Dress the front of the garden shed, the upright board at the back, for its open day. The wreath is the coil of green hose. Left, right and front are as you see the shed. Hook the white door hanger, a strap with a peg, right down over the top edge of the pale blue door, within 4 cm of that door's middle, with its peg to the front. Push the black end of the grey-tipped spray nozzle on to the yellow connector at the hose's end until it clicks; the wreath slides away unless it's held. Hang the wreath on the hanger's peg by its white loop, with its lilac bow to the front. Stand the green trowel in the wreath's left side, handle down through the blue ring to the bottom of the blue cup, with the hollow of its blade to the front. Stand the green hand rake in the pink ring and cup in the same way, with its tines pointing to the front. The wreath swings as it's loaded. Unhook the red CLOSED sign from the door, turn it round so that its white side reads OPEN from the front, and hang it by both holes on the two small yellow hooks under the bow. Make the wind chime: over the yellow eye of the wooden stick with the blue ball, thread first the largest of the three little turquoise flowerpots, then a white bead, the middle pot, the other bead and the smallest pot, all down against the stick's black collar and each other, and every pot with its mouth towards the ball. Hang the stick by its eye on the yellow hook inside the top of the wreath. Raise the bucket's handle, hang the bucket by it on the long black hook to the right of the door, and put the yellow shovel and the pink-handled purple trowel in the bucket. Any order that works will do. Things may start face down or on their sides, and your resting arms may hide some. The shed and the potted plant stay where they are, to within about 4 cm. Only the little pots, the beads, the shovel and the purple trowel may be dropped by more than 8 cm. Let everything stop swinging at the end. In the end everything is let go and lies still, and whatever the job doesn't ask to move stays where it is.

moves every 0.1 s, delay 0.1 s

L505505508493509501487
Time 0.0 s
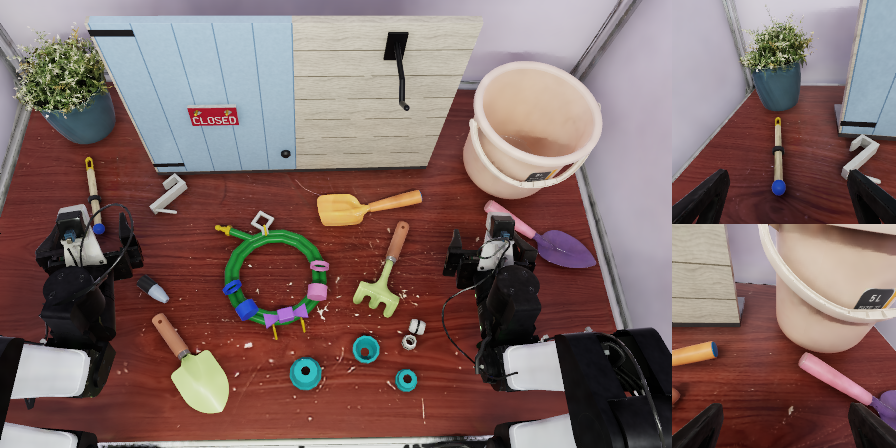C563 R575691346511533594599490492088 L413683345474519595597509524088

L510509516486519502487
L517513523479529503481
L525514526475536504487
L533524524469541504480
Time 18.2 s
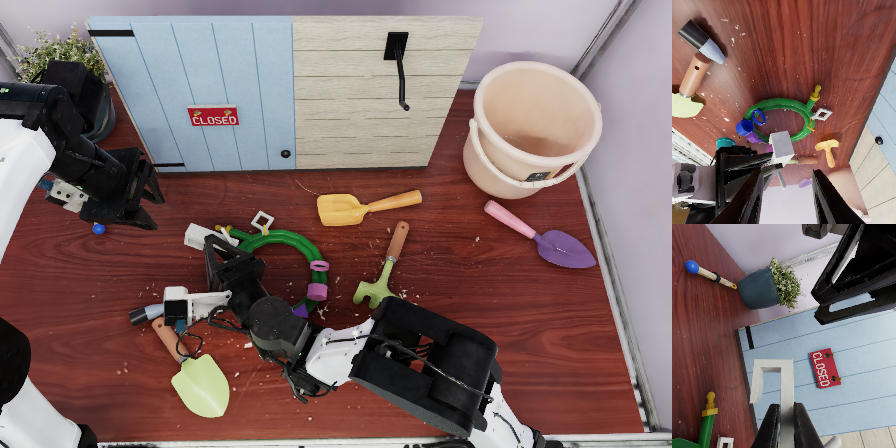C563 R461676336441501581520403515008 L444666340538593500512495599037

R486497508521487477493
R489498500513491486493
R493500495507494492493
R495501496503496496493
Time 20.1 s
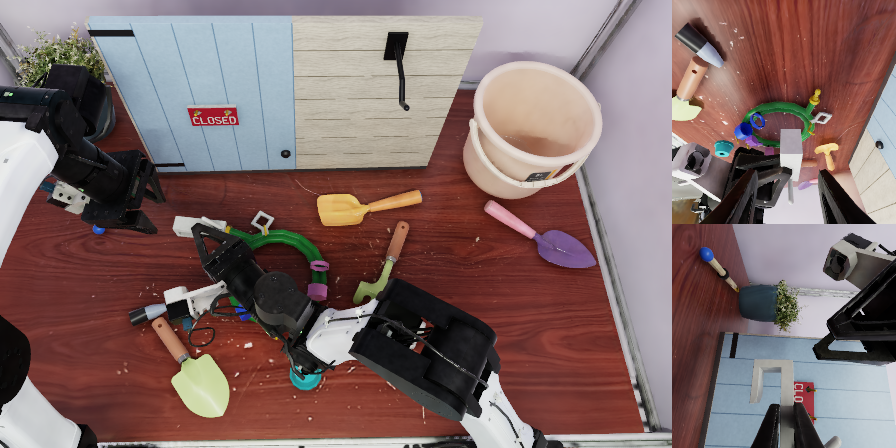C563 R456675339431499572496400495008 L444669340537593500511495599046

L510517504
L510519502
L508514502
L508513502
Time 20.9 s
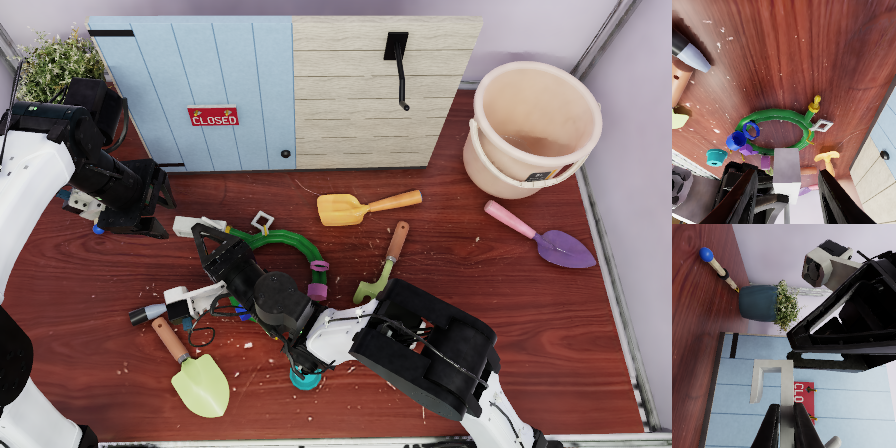C563 R456675339431499572497400495008 L446675341537593502511494599046

L507513499
L507511499
L506509499
L505506500
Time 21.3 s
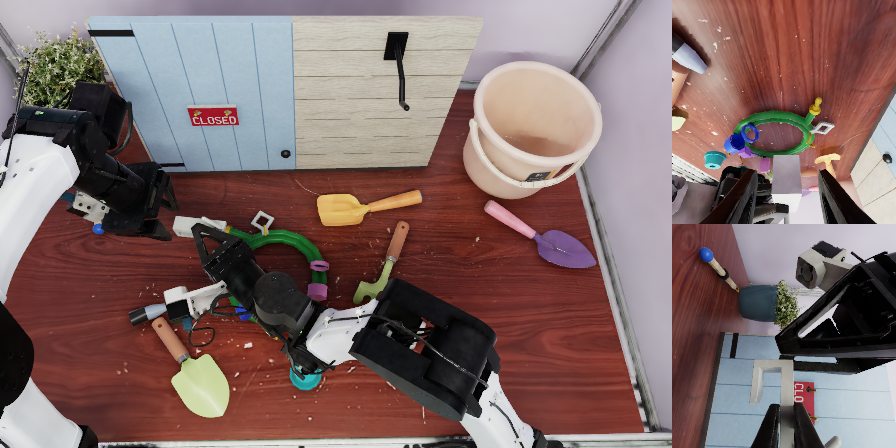C563 R456675339431499572497400495008 L447676341537593502511494599046

L505507499
L505507498498501501482
L505506498498501501482
L504506498498501501490
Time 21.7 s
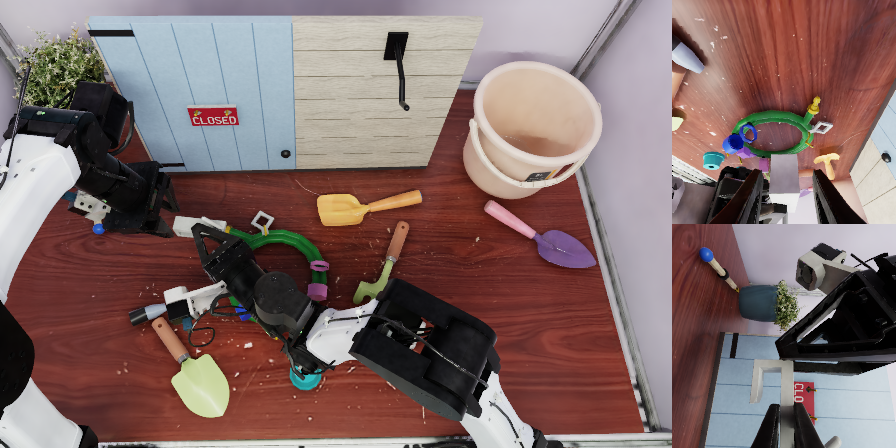C563 R456675339431499572497400495008 L447676341537593502511493599033

L502506499
L500506499
L500505499
L500504500498500500472
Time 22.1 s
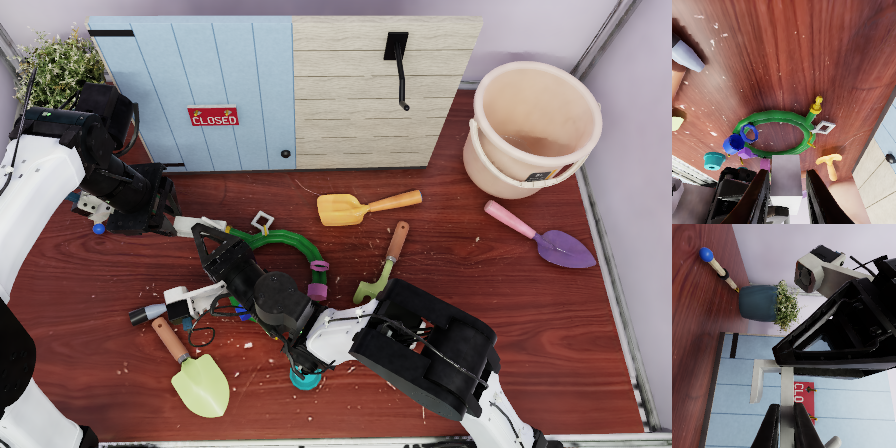C563 R456675339431499572497400495008 L448678341536593501512494599028

L500502500499500500472
L500500501500500500479
L500500500500500500479
L500500501500500500479
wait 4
R500498500
R500498500
R500498500
R500498500
R500498500
R500498500
R500498500
R500498500
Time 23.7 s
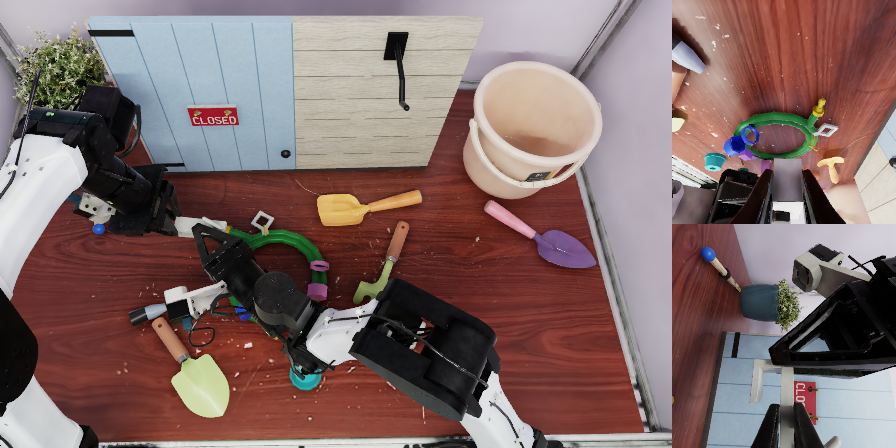C563 R456676339431500572496400496008 L448678341536593500512495599022

R500498500
R500498500501500500516
R500498500501500500516
R500498500501500500513
R500502500 L500498500
R500503500 L500497500
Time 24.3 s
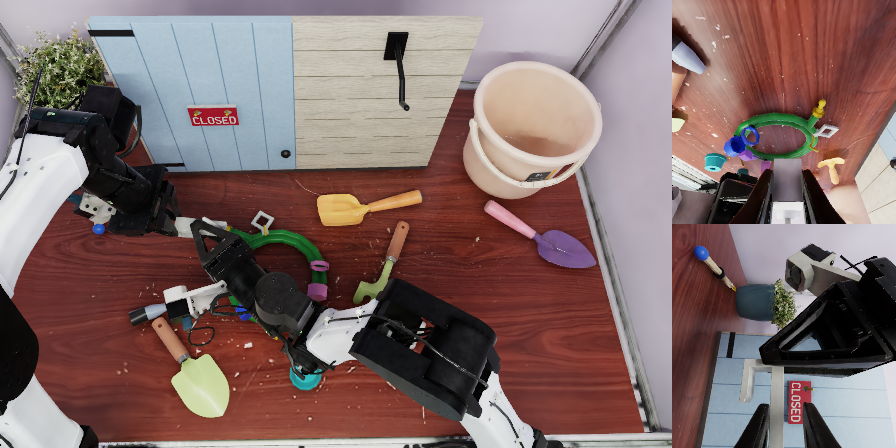C563 R456674339431497572497400494023 L448679341536593500512496599022

R500503500 L500498500
R500503500 L500497500
R500503500 L500498500
R508503488 L500498500
R517504477 L500498500
R525504472 L500498500
R524501471 L500498500
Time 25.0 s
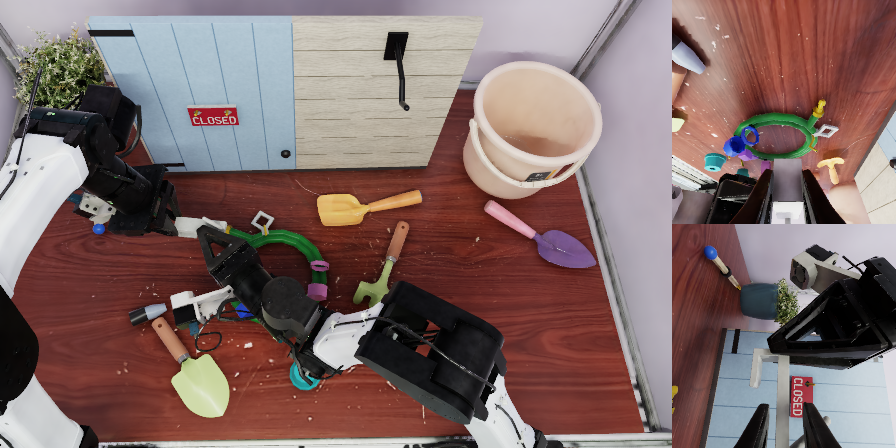C563 R461676334430500572495400495023 L448679341536593500512496599022

R515498481 L503488512506504504490
R509498491 L505478524512507509490
R504498498 L509465532518513515490
R504501499 L510464531520518521490
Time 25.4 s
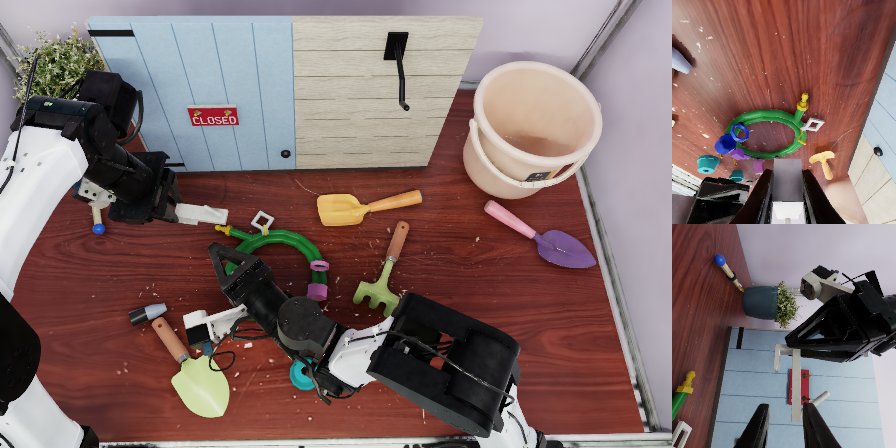C563 R464675330430499571496400495023 L449672347532594508515486598022

R504502498 L509465524520521526490
R503503498 L506464521521522529490
R503503498 L502462517522523531490
R501501499 L500459518524523533490
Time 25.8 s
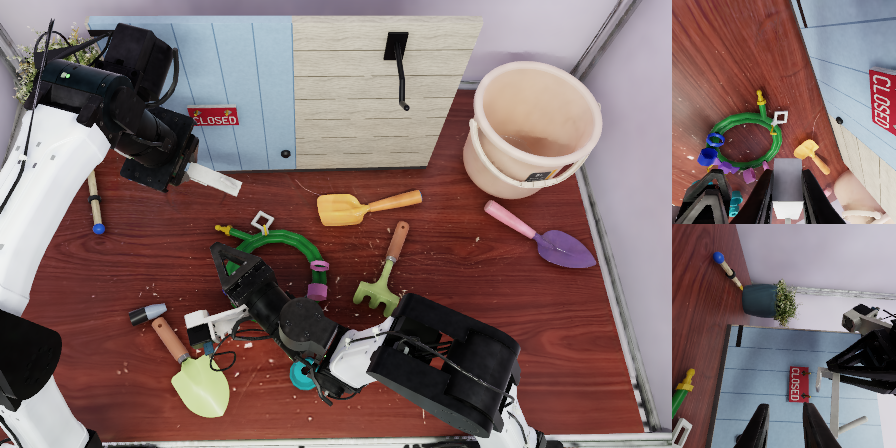C563 R465675330431498572497400495023 L456654356515594531543466584022

L500458518524524534490
L500455519525524534490
L500452522526524534490
L501451524527523534490
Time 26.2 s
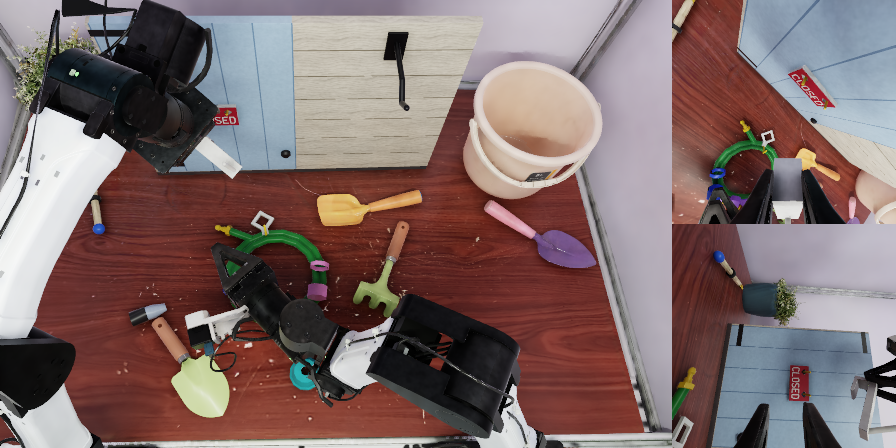C563 R465675330431498572497400495023 L459638359499585553571463560021

L502447530529523533490
L504442534531524532490
L500441538532522530490
L498439540532520528490
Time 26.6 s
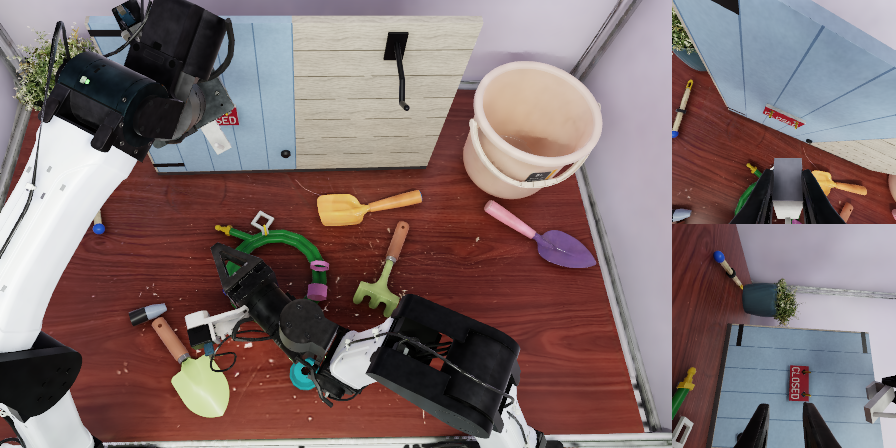C563 R465675330431498572497400495023 L461629366493572569590475536021

L497445536529516524490
L497451533526514520490
L496459531524511517490
L492462530522510515490
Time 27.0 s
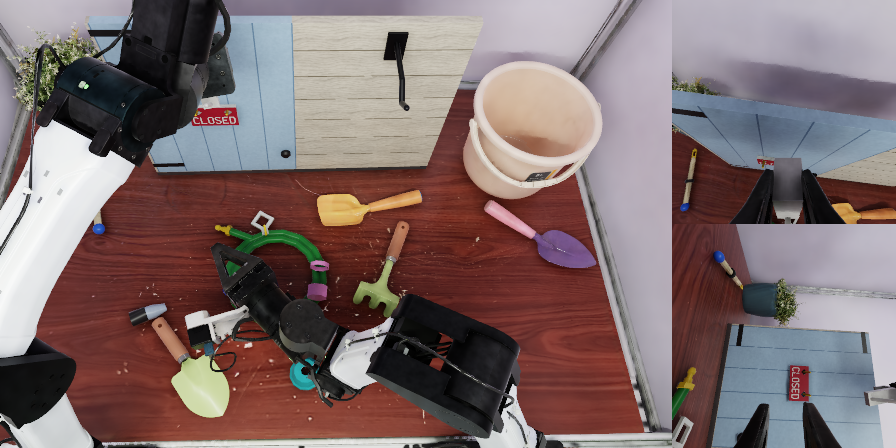C563 R465675330431498572497400495023 L462618376494552585599492511021

L492467521518506510490
L495470513515504506490
L498474506511503502490
L498478503509502500490
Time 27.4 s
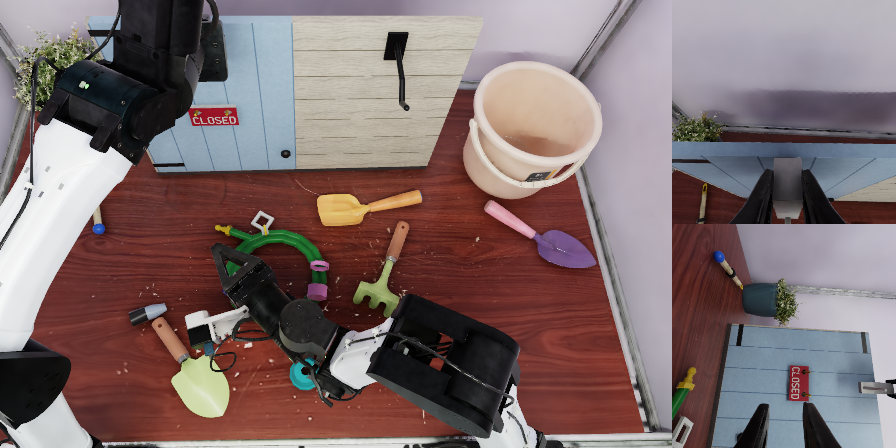C563 R465675330431498572497400495023 L461614381494543590600501506021

L498480501508501499490
L497481501508501499490
L497483501507500499490
L498487502505500499490
